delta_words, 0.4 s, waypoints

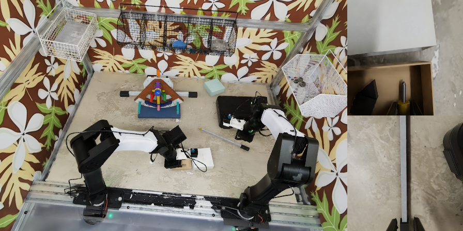R 328 802 442, -21 97 11, 46 -1 89, 19. L 51 859 325, 44 89 -9, -4 -9 -100, 18. Camera 876, 2 82 57, 100 -3 0

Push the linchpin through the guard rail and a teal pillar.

R right 0 tipaway 0 open 1 L up 7 away 1 cw 1 close 18
